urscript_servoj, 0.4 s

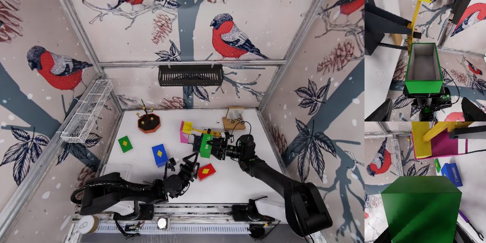R joints 15 70 29 24 -54 81, 275 -91 210, 34 93 -16, -13 -13 -98, 60. L joints -74 79 24 54 -38 -101, 196 -20 215, 80 -60 -2, 12 13 98, 85. Camera -121 34 899, 64 2 -77, 1 -100 -2
servoj([0.2554, 1.2290, 0.5097, 0.4209, -0.9344, 1.4086]) # right
rq_move(84) # right
servoj([-1.2981, 1.3825, 0.4124, 0.9422, -0.6561, -1.7656]) # left
rq_move(15) # left

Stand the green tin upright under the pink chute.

servoj([0.2564, 1.2271, 0.5159, 0.4158, -0.9307, 1.4081]) # right
rq_move(114) # right
servoj([-1.2999, 1.3857, 0.4101, 0.9524, -0.6524, -1.7588]) # left
rq_move(16) # left
